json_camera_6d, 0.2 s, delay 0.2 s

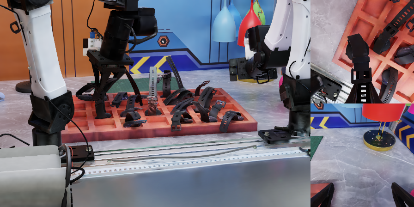R 290 -97 1590, -5 10 99, 100 -6 6, 96. L -132 -40 1273, -29 86 43, 78 -5 62, 19. Camera 471, 0 -95 -30
{"right": {"position": [0.290, -0.097, 1.590], "rotation": [-0.065, -0.993, 0.100, 0.997, -0.060, 0.058], "gripper": 0.096}, "left": {"position": [-0.132, -0.040, 1.273], "rotation": [-0.557, -0.513, 0.653, 0.780, -0.053, 0.624], "gripper": 0.019}}

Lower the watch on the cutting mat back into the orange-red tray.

{"right": {"position": [0.290, -0.097, 1.590], "rotation": [-0.065, -0.993, 0.099, 0.997, -0.060, 0.057], "gripper": 0.096}, "left": {"position": [-0.145, -0.012, 1.257], "rotation": [-0.690, -0.516, 0.508, 0.639, -0.103, 0.763], "gripper": 0.014}}
